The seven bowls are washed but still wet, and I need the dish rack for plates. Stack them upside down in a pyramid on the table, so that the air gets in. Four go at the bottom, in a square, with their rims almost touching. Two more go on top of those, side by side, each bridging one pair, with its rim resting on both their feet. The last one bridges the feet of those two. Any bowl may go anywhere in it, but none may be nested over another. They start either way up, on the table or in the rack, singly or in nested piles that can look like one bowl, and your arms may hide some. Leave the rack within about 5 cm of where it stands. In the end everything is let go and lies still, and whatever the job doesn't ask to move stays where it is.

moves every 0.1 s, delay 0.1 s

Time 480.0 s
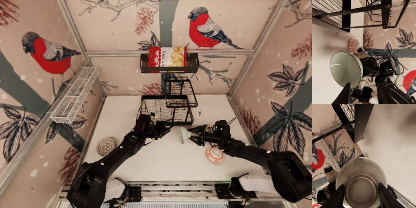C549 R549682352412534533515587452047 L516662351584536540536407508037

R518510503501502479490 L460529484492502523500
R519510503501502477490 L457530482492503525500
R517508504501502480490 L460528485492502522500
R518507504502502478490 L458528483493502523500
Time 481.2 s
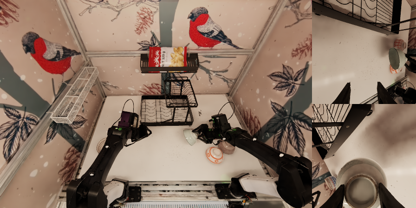C549 R561685354444574537562567460047 L484672346551577538581442510037

R519507504502502478490 L456520481492501523500
R521509504502502476490 L454520480492501524500
R519508505502502478490 L458518481492501521500
R520509505502502477490 L456520480492500522500
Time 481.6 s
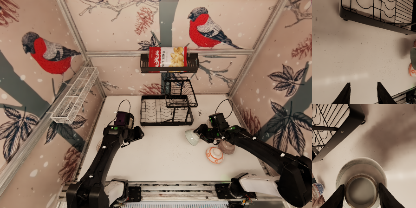C549 R564686355459583539575555464047 L471675344533586538591461511037

R522510505502503475490 L453519479492501524500
R520509505502503478490 L459517480492500521500
R521508505503503477490 L456519478491500522500
R523508506504503475490 L453521477491500523500
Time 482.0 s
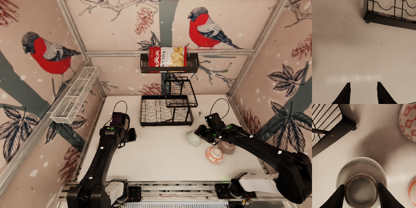C549 R566688355472587540584542465047 L461677343518590539596476511037

R521506506503503477490 L458521477491500521500
R521506506503504477490 L459522475490500521500
R522505506504504477490 L461522476490501520500
R522505506504504478490 L461521478490500519500
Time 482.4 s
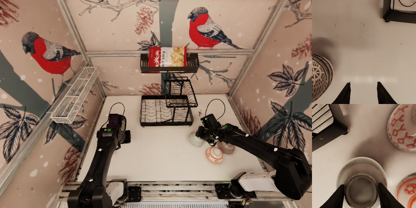C549 R569690355488590543590528467047 L451679341501592539599494511037

R520503505503504481490 L469519480491500515500
R520502505503504483490 L475517482491500513500
R518501505503504484490 L478516482492500512500
R517501505503503484490 L479515482492499511500
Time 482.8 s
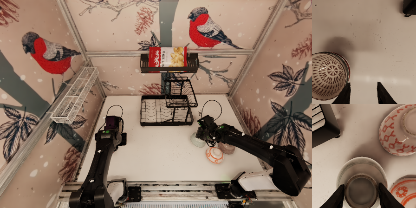C549 R571692356500590545593516468047 L443681340488592537599508511037

R516501504503503485490 L481515482492499510500
R515500504503504486490 L482514482492498509500
R515499504503504487490 L484515482491498508500
R515500504502504487490 L484515482491498508500
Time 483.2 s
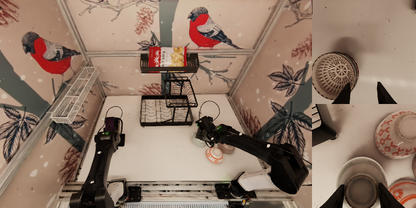C549 R572693356507588546595509469047 L438682339480591537598517511037

R516500503502504487490 L484514482492498507500
R514499503502504489490 L487514482492498506500
R513498503502503490490 L491513483492498504500
R512498502502503492490 L494513484492499503500
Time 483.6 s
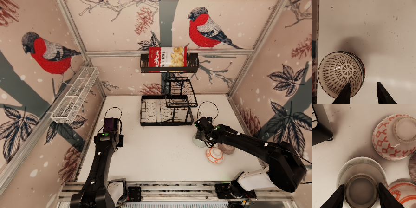C549 R573693356511588547595505469047 L436682339476590537597522511037

R512498502501503492490 L495513484491499502500
R512498502501504492490 L495514483491498501500
R510498502501503493490 L496514483491498501500
R508498501501503495490 L497513484492498501500
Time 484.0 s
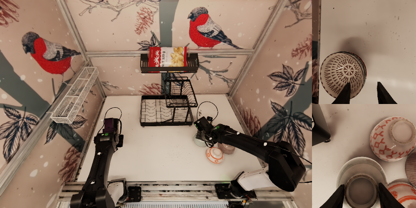C549 R575693357516587547595501468047 L435683338474590536597523511037

R505499501501502497490 L498510487493499501500
R503499500 L499506492495499500500
L499503496
hold
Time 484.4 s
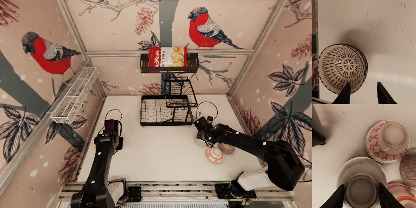C549 R576693357519586548594498466047 L434685335474591531596524510037

hold
L501499501
L501499502
L501499502
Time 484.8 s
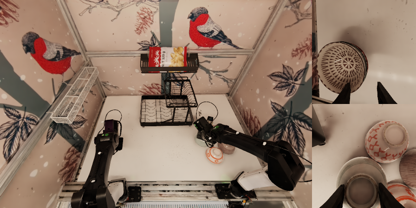C549 R576693357519586548594498466047 L434686334474592529596524510037

L501498502
L501498502
L500498502
L500498502
L500498502
R498505500 L499505504
R498509500 L497510506
R497512500 L496514507
R498514500 L496516505
R500515498 L497514504
R501515497 L497512504
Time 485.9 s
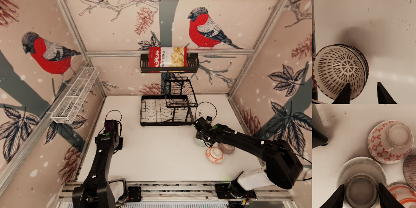C549 R575694358518585549594499466047 L433689336473592529596525511037

R501515496500500500490 L497511504
R501515496 L498513503
R501515496 L498513503
R502513497 L499511502
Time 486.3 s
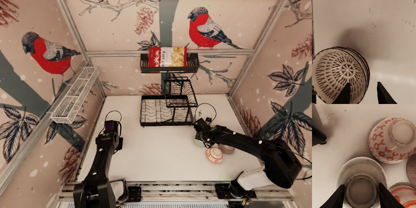C549 R574696357518585549594500466047 L432691337473592529596525511037

R502511498 L500508502
R503509497 L501506501
R503508496 L501506500
R503509496 L501506499
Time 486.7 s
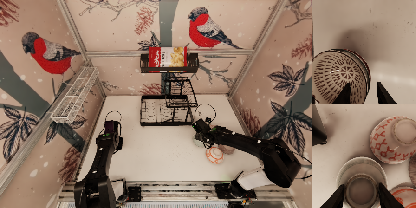C549 R574697358517585549594500466047 L432692338473591530596525511037

R504509495 L501506498
R503507496 L501505498
R502504498 L501503500
R502503498
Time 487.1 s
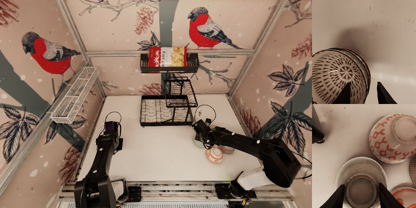C549 R575698357518585549594500466047 L432694337473592529596525511037

R502503498
R502503497
R501503497
R501503497
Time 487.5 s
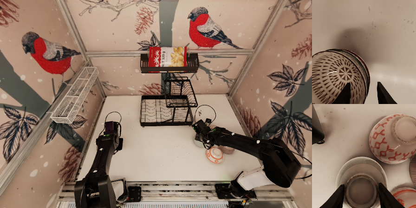C549 R575698357518585550594500466047 L432694337473592530596524511037

R501503497
R501502497
R501502497
R501502497
R501502497
R501502497498500500522 L500500499501500500462
R501502498499500500522 L500500499501500500462
R500502498499500500520 L500499500501500500484
R498499501 L500498500
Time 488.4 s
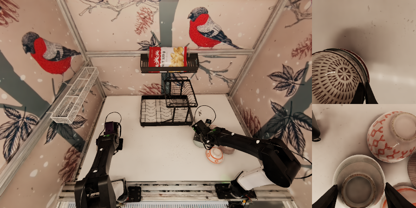C549 R575699356519585548594498466067 L432694337474592530597524510003

R498498502 L500498500
R498498502 L500498500
R498488502 L500488500
R498478502 L500478500
R497469502500499509520 L501462501
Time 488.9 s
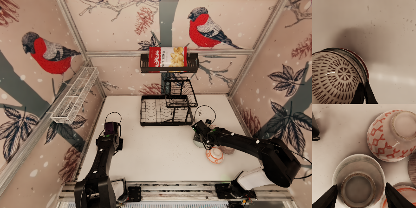C549 R576699356520586547594497466068 L432693337475592530597524510003

R494461503501498517520 L502449502
R491460500501497523511 L512448501501500494498
R487462497501496524500 L522454497500500486498
R485472496500495519500 L523470494498499485498
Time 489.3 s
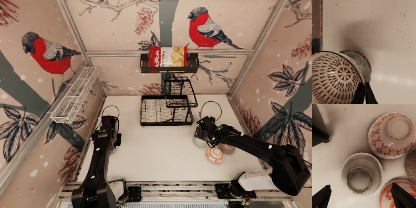C549 R575691355507589546593511465088 L433680339476591533597522511003

R483474494500495520500 L532478493497499481498
R482473494500495521500 L540481493497499479498
R484473496501496519500 L536484496497499481498
R482472495502496521500 L540484498498499480498
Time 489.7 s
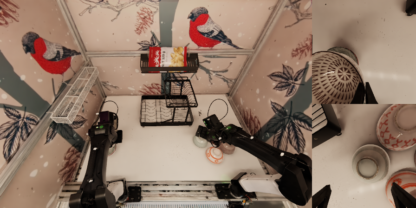C549 R573687352490590543591526467088 L441672337491594532599506511003

R480472493501497522500 L543485498498499478498
R483474494502497520500 L539486498499499480498
R482474492502497521500 L542484499500499479498
R481475490501497522500 L545483499500498478498
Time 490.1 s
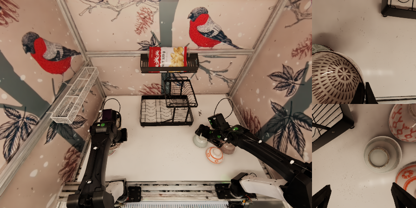C549 R569682350473587541585542469088 L451669337508595532599488512003

R484479491501498519500 L540483500500499480498
R483479491501497521500 L542480500501498479498
R481479490501497522500 L544478500501498477498
R483479493502498520500 L541479501502499480498
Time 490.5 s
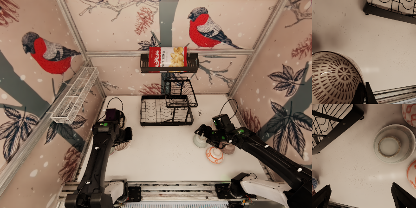C549 R566678346458582538577554468088 L462667336525592531594470513003

R480476492503497522500 L543478502502499478498
R479473493503497524500 L545477503503498477498
R482476494503498521500 L540479503503499479498
R481473494503497522500 L542480502502499478498
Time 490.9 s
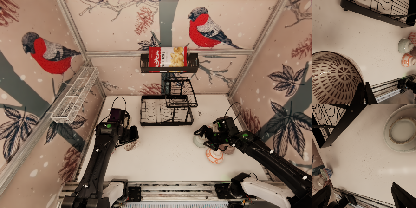C549 R561675341442573535565568466088 L475662336543584533586451513003

R480472493504497524500 L545481502501498476498
R483474494504497521500 L541483502500499479498
R482472493504497522500 L543480502501499477498
R480469493504497524500 L545478504502499476498
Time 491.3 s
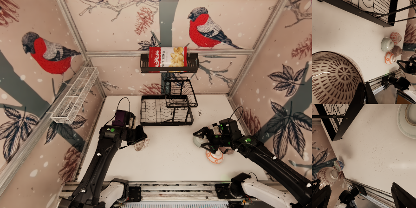C549 R558673338431564532554576465088 L484660336555576533577438515003

R482472494504498521500 L540480503502499479498
R481470494505497523500 L542477504502499477498
R479467494505497524500 L545474506503499475498
R481470494505497522500 L540475504503500478498
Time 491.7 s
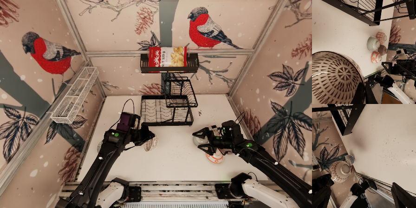C549 R554670335421552532540584462088 L495658335568565534564425516003

R479468494506496522500 L540473505503499477498
R479468497506497522500 L538470506504499478498
R479469497506497521500 L538472504504500479498
R484470499507497518500 L530473505504499482498
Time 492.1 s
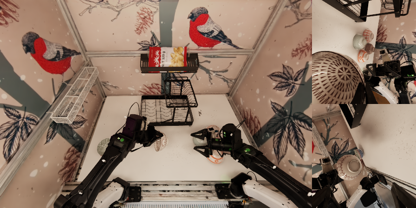C549 R549668333413539529526588460088 L506656335578553534550415517003

R485470502508498517500 L525474506505499484498
R487473503509498515500 L521476506505498485498
R487477503508498514500 L519478505505499486498
R488478503507498513500 L517479505505499488498
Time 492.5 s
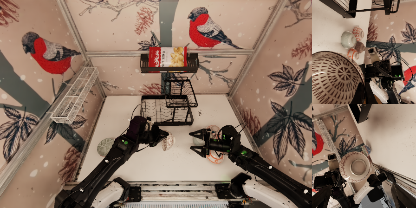C549 R545666333408528529514590459088 L513653335584542534538409518003

R490478503508498512500 L515478505505499489498
R490478502508498511500 L515479504505499490498
R491478501508498511500 L515482504505499490498
R491479500508497511500 L514483504505499491498
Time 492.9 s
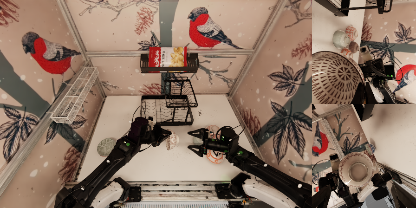C549 R543666334407522529508590458088 L517651335587536535532407517003

R494480501508498509500 L511485504504499492498
R495480500508498507500 L509485505504499494498
R497480499509498506500 L507487505504499495498
R497482498508498505500 L506489504504500496498
